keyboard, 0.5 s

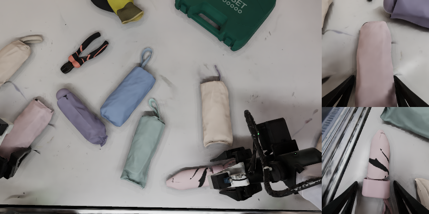R 153 718 -28, -64 76 -15, -22 1 98, 76. L -387 715 55, 31 81 50, 84 1 -55, 79. Camera 737, 0 98 21, 100 0 0

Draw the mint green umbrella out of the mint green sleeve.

R> a3 r65 w7 e1 L> d12 r69 s2 q1
